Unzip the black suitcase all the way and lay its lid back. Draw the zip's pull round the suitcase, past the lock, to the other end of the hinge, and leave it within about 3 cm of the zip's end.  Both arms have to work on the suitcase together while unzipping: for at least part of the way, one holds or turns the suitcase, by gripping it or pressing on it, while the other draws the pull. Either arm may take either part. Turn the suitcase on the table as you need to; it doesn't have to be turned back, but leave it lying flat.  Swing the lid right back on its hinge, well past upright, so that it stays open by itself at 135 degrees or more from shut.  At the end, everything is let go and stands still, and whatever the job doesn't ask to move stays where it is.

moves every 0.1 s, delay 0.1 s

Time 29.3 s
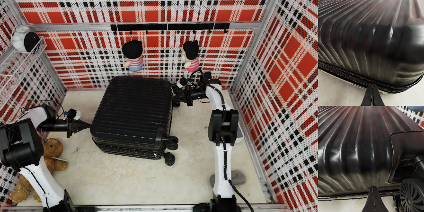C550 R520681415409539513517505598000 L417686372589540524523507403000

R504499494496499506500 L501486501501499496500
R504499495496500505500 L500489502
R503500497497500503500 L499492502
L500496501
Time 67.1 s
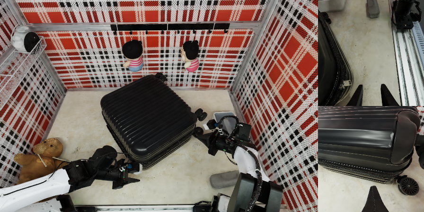C550 R545683356426543552561511578000 L480692311574566511508507401027

R491494493498490505500 L495525502505472518500
R491494493498491505500 L493522507507470515500
R491494493498491506500 L493518508509470511500
R491493494499492506500 L493513509510470507500
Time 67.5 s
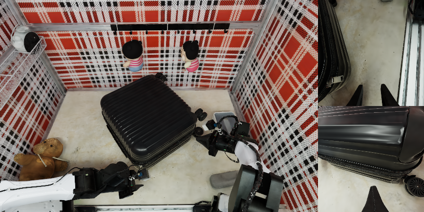C550 R543685354421544544555517582000 L482698310557576532530517406027

R491493494499492506500 L492510510511470504500
R490491496499492506500 L492507509512470500500
R489491497500491507500 L492505509513471498500
R488490498500491507500 L493503509514472495500
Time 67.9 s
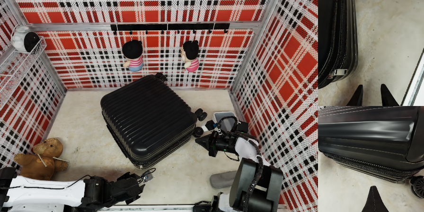C550 R542685352418543538550521584000 L482700311544573553553527419027

R488491498501491507500 L493500509515473492500
R487489500502491506500 L493498509515474489500
R487489502503491506500 L493496508516475487500
R486488505504490506500 L493495509516477485500
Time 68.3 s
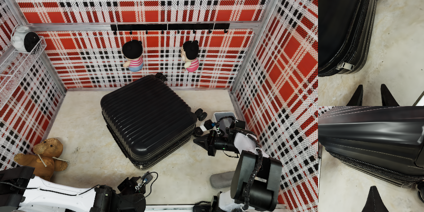C550 R539685352414541531542523588000 L482700313534561571572531439027

R486488506505490506500 L492494508516478485500
R485488508505490506500 L491494510516479484500
R485488508506491506500 L491493510517480484500
R485488508506491506500 L490493511517482484500
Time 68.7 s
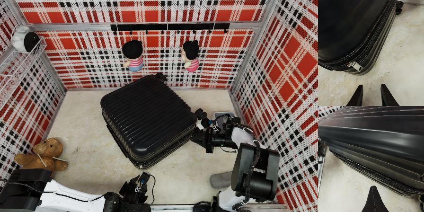C550 R536684355411539524534520592000 L482699316526545585588525460027

R486488508506492506500 L490493511515484486500
R488489507505493506500 L490494509513488488500
R489489506504494506500 L491494508512490491500
R490490505504495506500 L490496508511491493500
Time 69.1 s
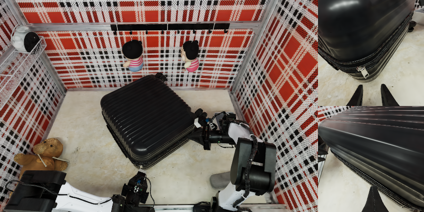C550 R533683357409536520527516595000 L482697319520532593596514475027

R490490505504495506500 L489498509511491494500
R490490505503495506500 L490499508510491495500
R492490504502496505500 L490500506508493498500
R494491503501498505500 L491501504505496501500
